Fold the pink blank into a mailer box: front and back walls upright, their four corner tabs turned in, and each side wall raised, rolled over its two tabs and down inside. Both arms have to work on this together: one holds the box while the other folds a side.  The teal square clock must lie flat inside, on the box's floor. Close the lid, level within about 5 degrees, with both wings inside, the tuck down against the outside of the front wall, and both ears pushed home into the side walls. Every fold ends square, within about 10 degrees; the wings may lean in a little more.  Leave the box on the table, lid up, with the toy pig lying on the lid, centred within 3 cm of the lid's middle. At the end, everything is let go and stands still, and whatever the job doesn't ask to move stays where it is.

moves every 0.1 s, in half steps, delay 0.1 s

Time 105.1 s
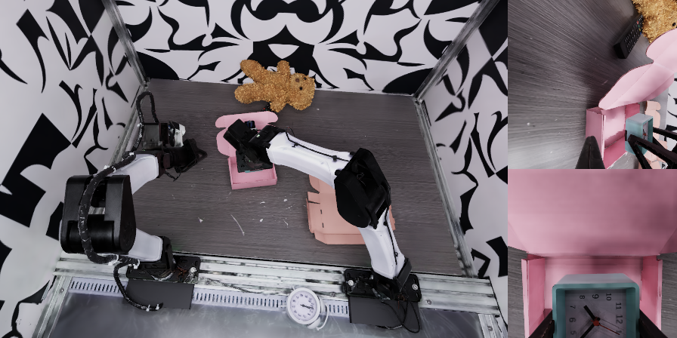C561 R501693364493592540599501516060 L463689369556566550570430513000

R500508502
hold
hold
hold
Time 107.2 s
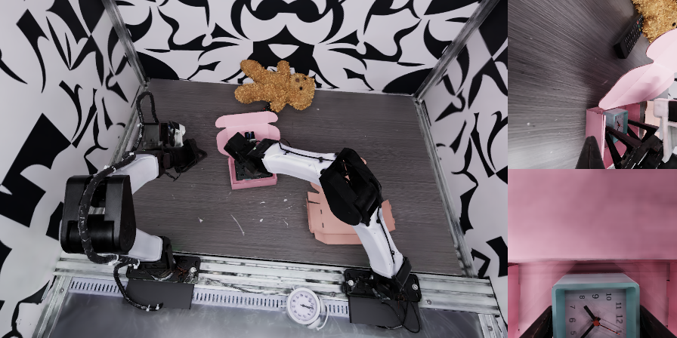C561 R501706364495591540599500514069 L463689369556566550570430513000

R502504498
R500504498
hold
R500496498498500500508
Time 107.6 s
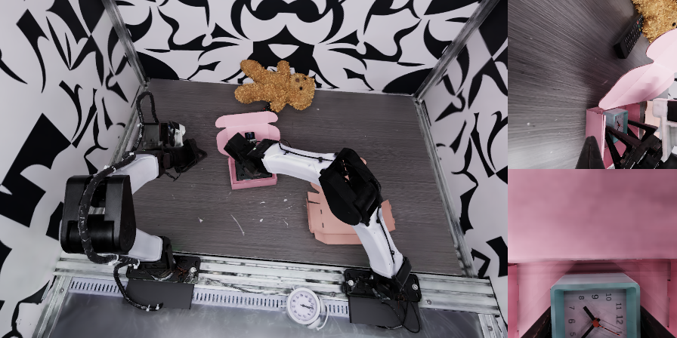C561 R501707364495592540599500513069 L463689369556566550570430513000

R500490498500500500508
R500468498
R500446498
R498416500
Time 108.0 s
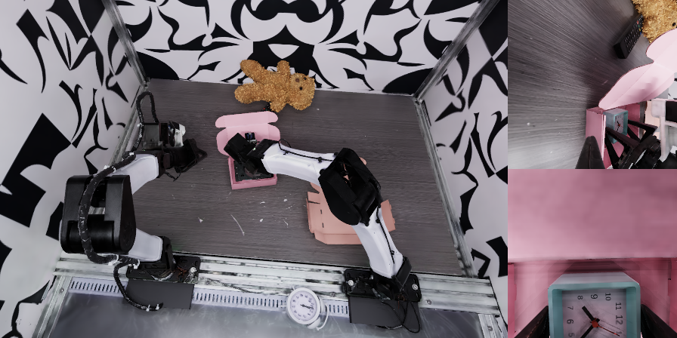C561 R501707363496592539599499513076 L463689369556566550570430513000

R494388504
R520384500501500518500
R550390492498500532500
R551408488498498532500
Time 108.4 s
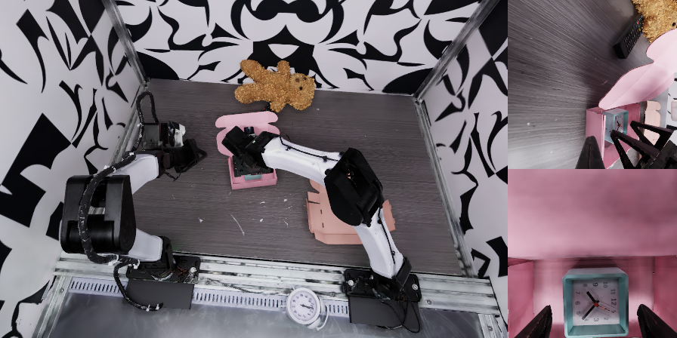C561 R502699362495592538599500513076 L463689369556566550570430513000

R551416512501498542482
R546430527504498548482
R537448517501494542490
R538448527503494546484
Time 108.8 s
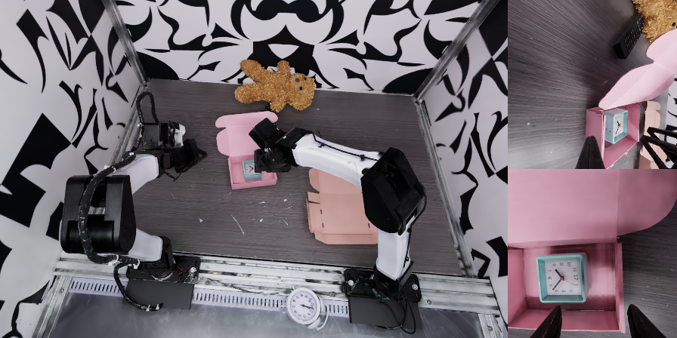C561 R515693362484592535599514509058 L463689369556566550570430513000

R535442535506490552484
R524446530507490546492
R529446544508490548483 L501502510
R526450552510490551483 L502504520500502500500
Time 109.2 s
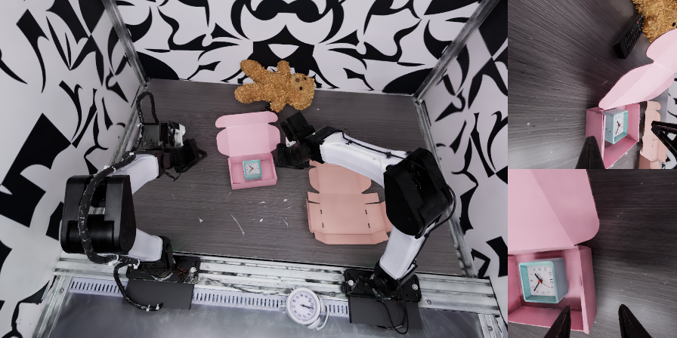C561 R525692366470590533595530505039 L463689369556566550570430513000

R517454541509488545491 L502504522
R518458551511490545486 L500504532
R504456554514488547486 L501498536
R500462556511486545493 L503496538
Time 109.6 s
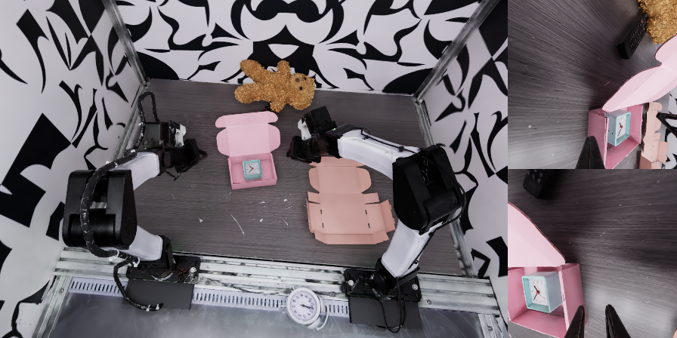C561 R532693372458585532590544502020 L463691370556567549570430514000

R497472540509488535500 L502494532
R489482535506488530487 L502494528504504500500
R480478534508488527487 L502494528504504500500
R481474538510488527500 L502496528504504500500
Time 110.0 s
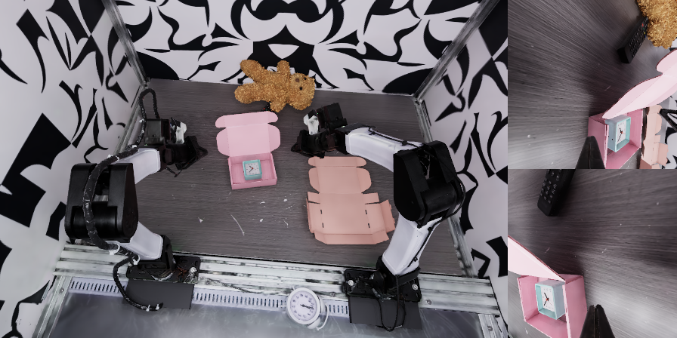C561 R534693378444577532581558503001 L463691373556567549570430514000

R487470543512492525500 L504498522
R487464543514492523500 L503498520
R485460541514492523500 L503496520
R485462539512494521500 L504496522
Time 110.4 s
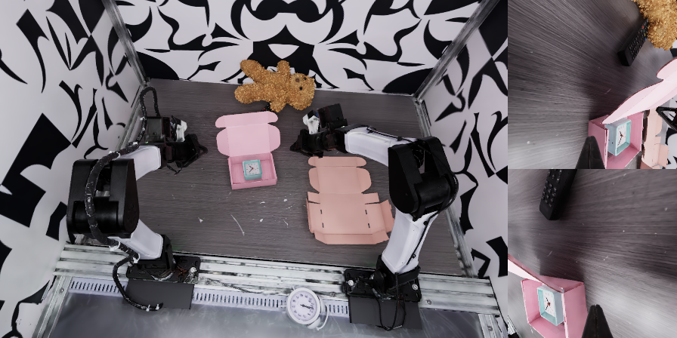C561 R533695380439573531577563503000 L463691375556567549570430514000

R489464539512494521500 L504496522
R491466535509494519500 L503496520504504500500
R492464529511494517500 L503496518504504500500
R492462523511494515500 L503494516506504500500
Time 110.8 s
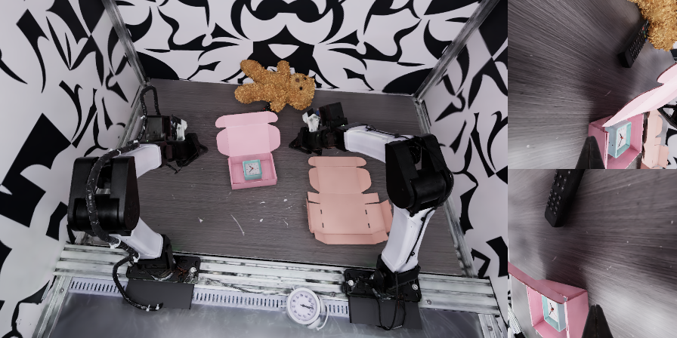C561 R533695383436570531575567503000 L463692375556567548570431514000

R492460521511496513500 L503496516
R491462519511496511500 L503496516
R493464519511496511500 L503496514
R495466516509496509500 L505494510
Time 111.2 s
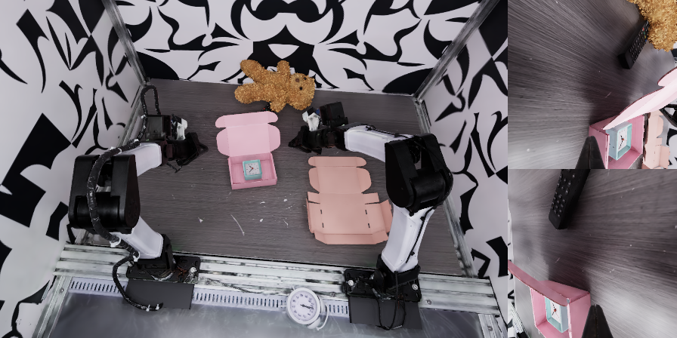C561 R532694384434568531573569505000 L463692377556567549571431513000

R497472512507496508500 L504494504
R496482506504498504500 L504496502
R498492500
hold
